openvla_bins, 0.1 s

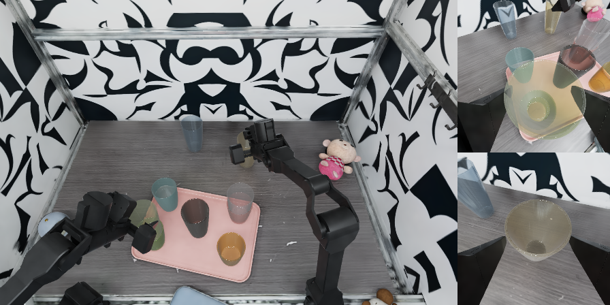R 78 -23 984, -24 -17 96, 95 -24 20, 86. L -235 172 755, 41 -9 91, 84 42 -34, 77. Camera 888, 0 -62 -79

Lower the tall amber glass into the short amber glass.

127 126 132 128 128 128 254 128 133 134 128 128 128 167
